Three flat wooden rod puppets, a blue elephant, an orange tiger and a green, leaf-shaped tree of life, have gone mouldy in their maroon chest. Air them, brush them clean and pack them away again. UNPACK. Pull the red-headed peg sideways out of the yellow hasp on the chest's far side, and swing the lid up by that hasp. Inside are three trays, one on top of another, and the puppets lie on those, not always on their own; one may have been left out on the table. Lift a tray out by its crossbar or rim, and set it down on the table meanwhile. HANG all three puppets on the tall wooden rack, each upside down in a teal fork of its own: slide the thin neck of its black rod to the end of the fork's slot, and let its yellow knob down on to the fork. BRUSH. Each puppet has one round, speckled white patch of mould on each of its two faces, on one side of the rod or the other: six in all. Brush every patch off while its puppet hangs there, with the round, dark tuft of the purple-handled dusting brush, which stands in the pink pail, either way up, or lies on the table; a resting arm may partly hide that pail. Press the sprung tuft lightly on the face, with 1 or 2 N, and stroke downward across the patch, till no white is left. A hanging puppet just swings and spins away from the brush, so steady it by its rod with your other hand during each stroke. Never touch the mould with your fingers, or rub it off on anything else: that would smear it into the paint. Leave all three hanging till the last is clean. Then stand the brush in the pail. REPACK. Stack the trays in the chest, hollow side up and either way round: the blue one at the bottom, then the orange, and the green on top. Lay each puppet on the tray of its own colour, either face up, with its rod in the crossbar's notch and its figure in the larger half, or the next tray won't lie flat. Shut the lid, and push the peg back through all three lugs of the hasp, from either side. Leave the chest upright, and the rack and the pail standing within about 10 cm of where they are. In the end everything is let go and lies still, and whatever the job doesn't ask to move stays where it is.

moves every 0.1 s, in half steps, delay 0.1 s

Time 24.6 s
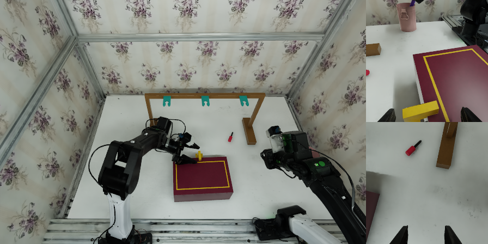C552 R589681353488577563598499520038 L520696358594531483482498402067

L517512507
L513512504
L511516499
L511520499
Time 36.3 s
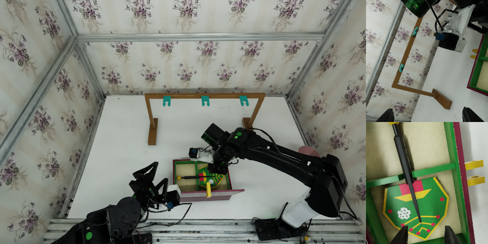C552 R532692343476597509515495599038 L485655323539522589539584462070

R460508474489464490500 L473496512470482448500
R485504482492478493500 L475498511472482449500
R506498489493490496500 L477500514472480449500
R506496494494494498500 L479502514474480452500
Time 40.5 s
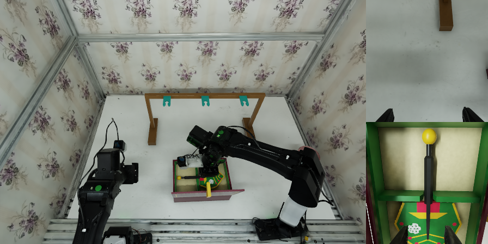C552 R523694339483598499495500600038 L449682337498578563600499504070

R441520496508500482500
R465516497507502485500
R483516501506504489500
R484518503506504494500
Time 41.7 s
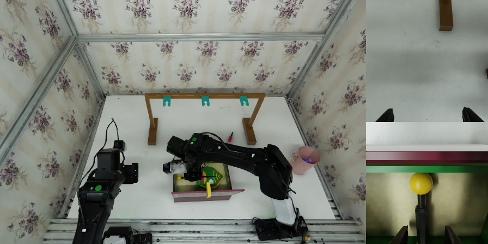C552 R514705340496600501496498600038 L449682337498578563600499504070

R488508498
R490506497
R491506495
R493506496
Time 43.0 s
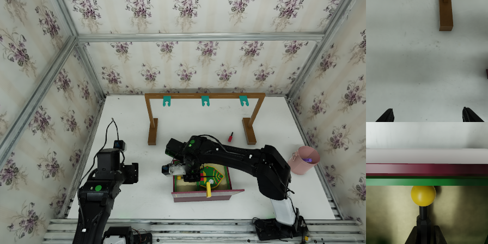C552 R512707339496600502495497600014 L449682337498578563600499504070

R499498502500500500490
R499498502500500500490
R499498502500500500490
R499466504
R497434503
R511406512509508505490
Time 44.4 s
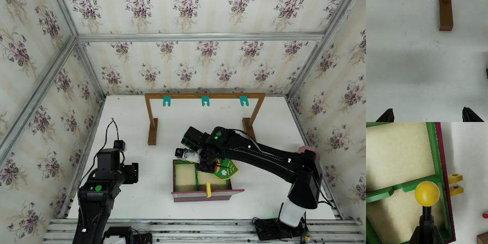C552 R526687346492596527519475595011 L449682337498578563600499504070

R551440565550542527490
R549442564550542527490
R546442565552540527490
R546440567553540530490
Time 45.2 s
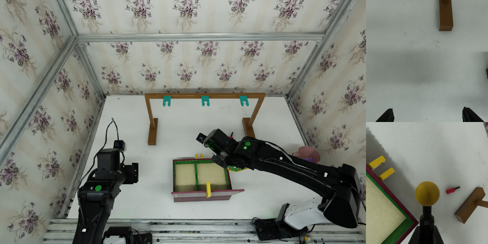C552 R543680359493577564554449567012 L449682337498578563600499504070

R543432562556542535490
R542432560558542536490
R542430558557542537490
R542432553559542538490
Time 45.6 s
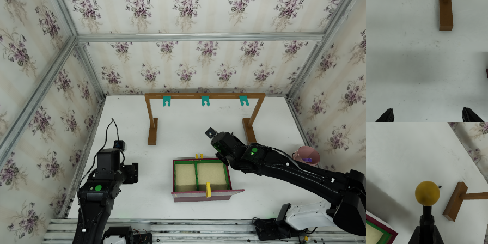C552 R549678365499562578568443546012 L449682337498578563600499504070

R542430551559542538490
R541430549559544540490
R542426547560544542490
R541424543559544544490
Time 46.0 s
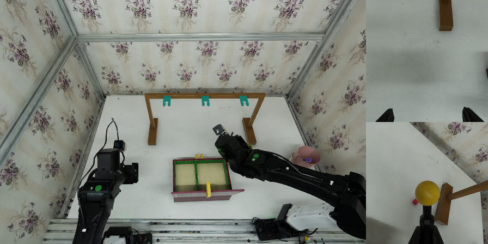C552 R554677370507546589580444523012 L449682337498578563600499504070

R542426539559544544490
R541426536559544544490
R541430534557544544490
R543438531555544543490
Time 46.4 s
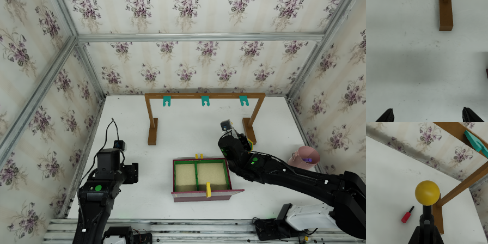C552 R558673375517528594588453498012 L449682337498578563600499504070

R543438529555544545490
R545438525554544547490
R543440522554544549490
R544444527552542548490
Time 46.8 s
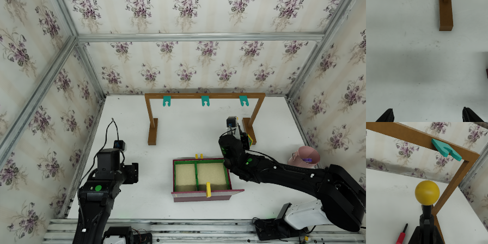C552 R562671379530513594591468475012 L449682337498578563600499504070

R543448529548538545490
R539452523542532539490
R527452519534522532490
R518452516527514526490
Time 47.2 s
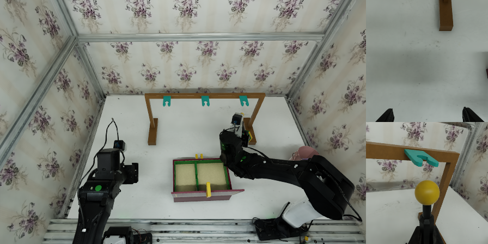C552 R566670384543504590589484458012 L449682337498578563600499504070

R513456519523510520490
R510458520520508517490
R510462522516506516490
R508462521514506515490
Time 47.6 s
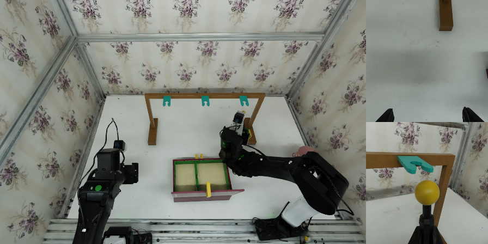C552 R567669387547501588588490454012 L449682337498578563600499504070

R507462519515504513490
R504468514513502513490
R503470509513502513490
R504468508513502513490
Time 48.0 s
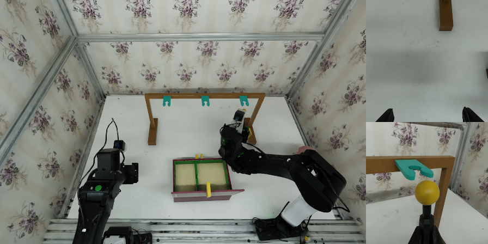C552 R567669389548501588587491452012 L449682337498578563600499504070

R502466507513502513490
R502466507513502513490
R503466505513502513490
R505472504511500510490
R504480501508500507490
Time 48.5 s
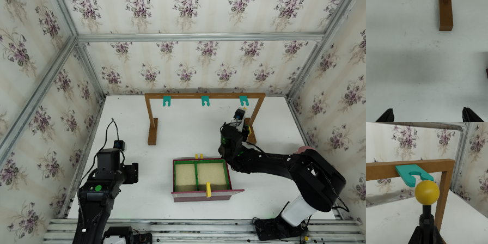C552 R567667389548500587587495452012 L449682337498578563600499504070

R502486501505500504490
R501490498
R501492498
R501494498
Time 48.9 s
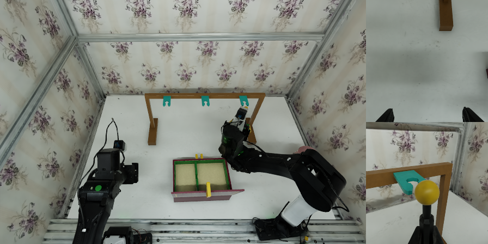C552 R568666390549499587587498451012 L449682337498578563600499504070

R501494498
R501496498
R500496500
hold
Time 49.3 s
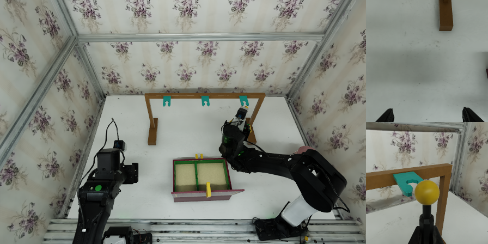C552 R568665390549499587587498451012 L449682337498578563600499504070

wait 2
R501502509
R505504518
R503504516
R502510520
R498514520
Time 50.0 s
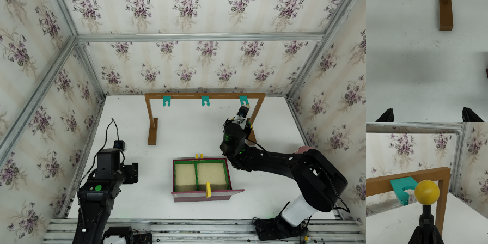C552 R569664391550498587587500450012 L449682337498578563600499504070

R499518523
R498520525
R498522525
R496520524
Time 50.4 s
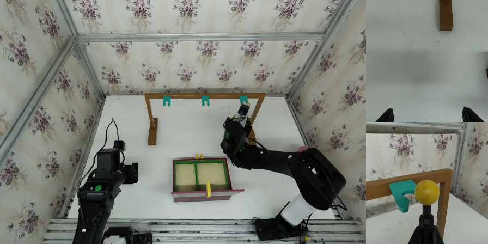C552 R570664393550498587587500450012 L449682337498578563600499504070

R496518518
R496518513
R495518509
R495518509
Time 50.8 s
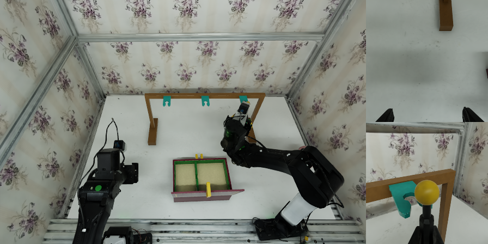C552 R570664395549498587587500451012 L449682337498578563600499504070

R496518507
R496518507
R496516505
R499508504
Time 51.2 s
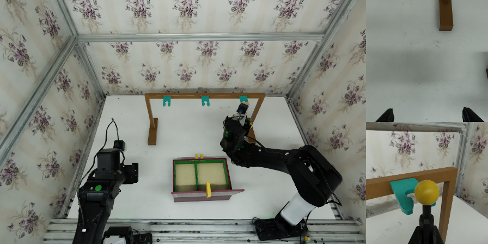C552 R569666396549499587587499451012 L449682337498578563600499504070

hold
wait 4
R499500504
R499502510501500503490
R499502516
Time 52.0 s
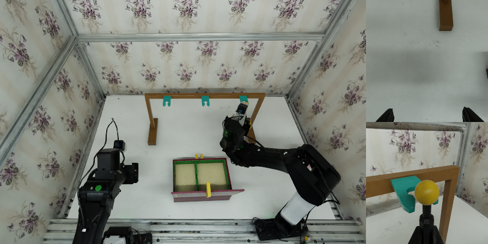C552 R569666397549499587587499451012 L449682337498578563600499504070

R498504518
R498504512
R498504512
R500504515
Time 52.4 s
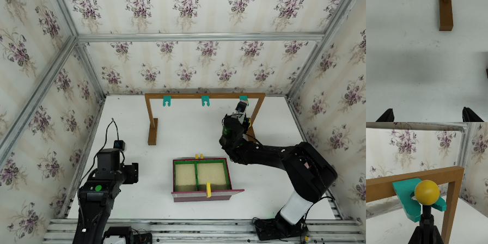C552 R569666399549499587587499451012 L449682337498578563600499504070

R499504516
R500506515
R498506512
R499504508
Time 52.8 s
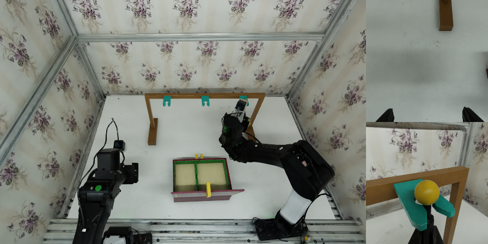C552 R569667401549499587587499451011 L449682337498578563600499504070

R498502506
hold
hold
hold
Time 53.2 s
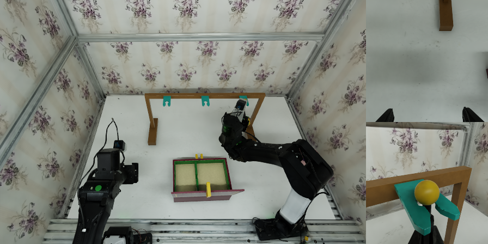C552 R569667402549499587587499451011 L449682337498578563600499504070

hold
R500502500500500500528 L528506503490500499468
R500502500500500500528 L559512506480502498468
R500502500500500500522 L581516509472502495484
R501508498 L551514504478494497500
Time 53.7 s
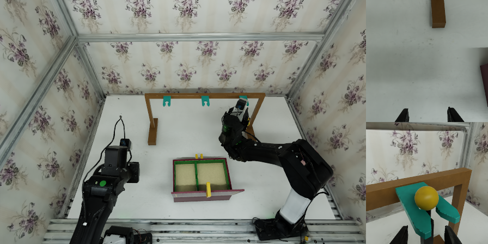C552 R569666402549498587587501451038 L456682338501581558600500499039

R492510480 L544514500478488497500
R483510463 L551512498477486499500
R475510448 L573512501473490498500
R480508451 L553514498477490499500
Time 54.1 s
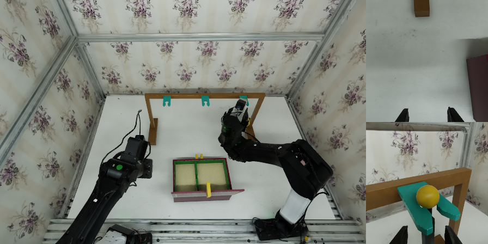C552 R567667401549498587587500451039 L467685340502588547600499498039

R492504447494498498500 L548516494477486499500
R504504442492496499500 L553516492477486501500
R505510432486494498500 L573516496472490502500
R499512445489494496500 L553518492479490501500
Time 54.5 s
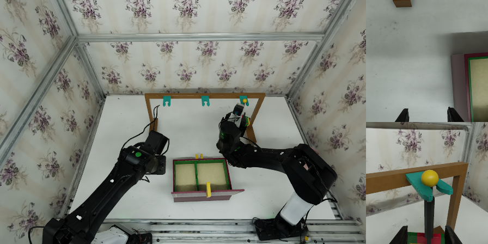C552 R565667394546500589589500454039 L479687341502593536600498500039

R510522457483492494500 L547518490476488503500
R524534466477488493500 L553518486474490502500
R531536464473482493500 L573520490472492503500
R522530469477484495500 L556522484476494503500
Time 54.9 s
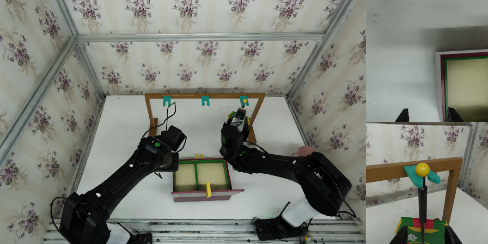C552 R565667389541504591591498459039 L489688342500596527600499502039

R524534472475484494500 L553522479474492502500
R524544472471482493500 L557520479472490502500
R528546465466478493500 L574522484470490503500
R524538470474484496500 L555524478474494502500
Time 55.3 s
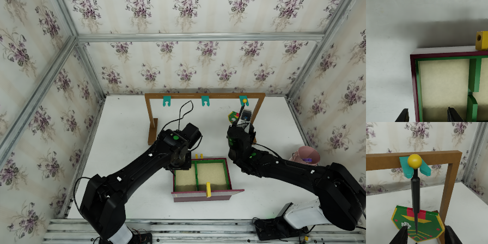C552 R569668385533513594594496467039 L501690343500598519600499503039

R521538469472484495500 L550526474472492503500
R521546467468482494500 L552522470469492505500
R527550461466480493500 L572524479467492504500
R524542466472484495500 L553526473471494505500
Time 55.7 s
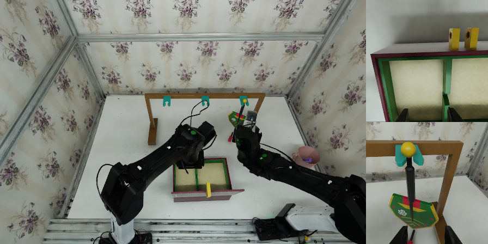C552 R572669382525522594597494476039 L513692344501600510600499505039

R524546457466480495500 L519522466477494507500
R529554448459476495500 L490512467483494507500
R537554436453472497500 L485504476487494506500
R538556428450470499500 L487504481490496505500
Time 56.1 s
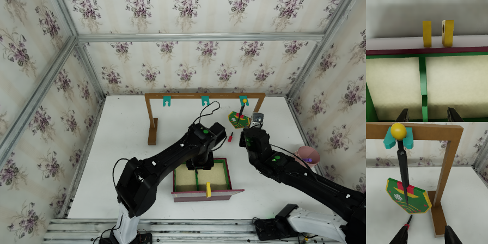C552 R576670377516534593599493485039 L519695342500600503600499505039

R531566424444466497500 L487504481490496505500
R526568420442464496500 L490504486492498504500
R521560421446464497500 L493504489495498503500
R514544425452466499500 L496504494
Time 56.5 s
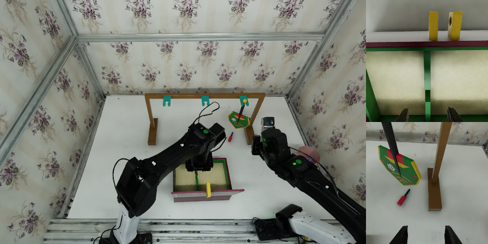C552 R583675369505553585600494498039 L518695340499600500600501506039

R509536434458468499500 L497504497
R500530449469476498500 L496504499
R498526453475480498500 L498504499
R499522458479482500500 L498504499
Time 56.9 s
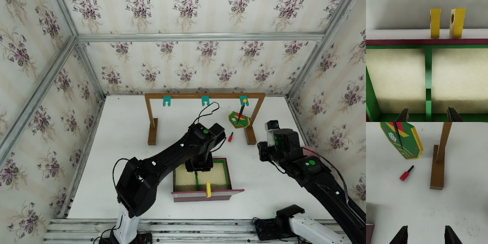C552 R586679362495567574599496510039 L518695340499600500600501507039

R507514460481486500500 L498504499
R507510465484486499500
R505510466485486500500
R504510468485486500500
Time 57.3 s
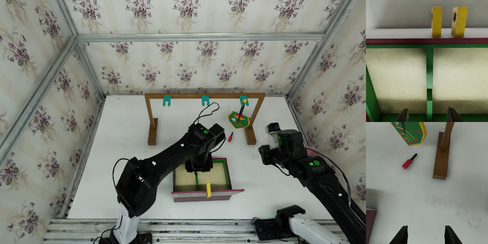C552 R588680358491572569599498514039 L518695340498600499600502507039

R504510468485488500500
R501508471488488498500
R499506477490490499500
R498506480494492498500
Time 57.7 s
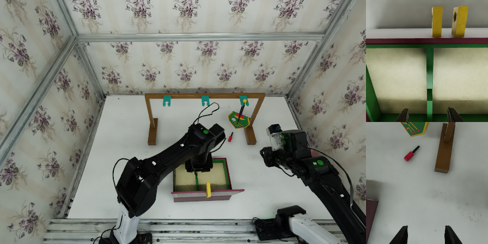C552 R588681356488575565598500518039 L518695340498600499600502507039

R499504485496496499500
R500504485
R500504487
R499504489
